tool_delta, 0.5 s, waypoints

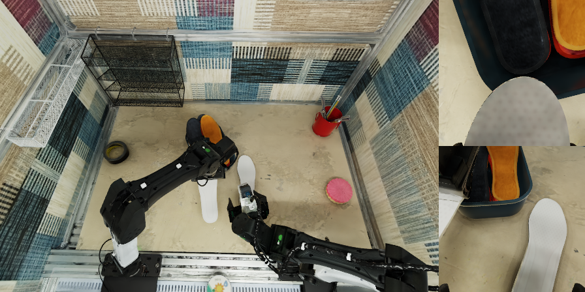R 75 765 228, -21 50 84, 96 -5 28, 85. L -51 787 327, -8 97 24, 99 5 12, 70. Camera 910, -1 87 49, 100 1 0

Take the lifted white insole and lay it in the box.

R519450512499504506501 L542513502499499486493
